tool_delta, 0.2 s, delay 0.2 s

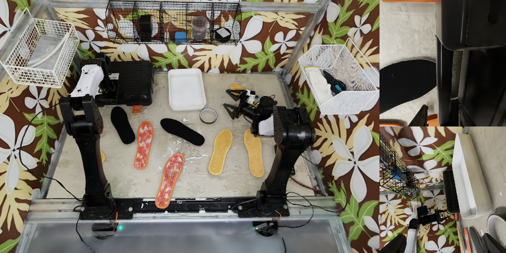R 192 752 610, -77 7 64, 0 99 -11, 84. L -342 792 630, 0 99 15, -5 -15 99, 34. Camera 871, 2 85 52, 100 -2 0

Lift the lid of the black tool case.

R500500500500500500501 L507501516499500501500
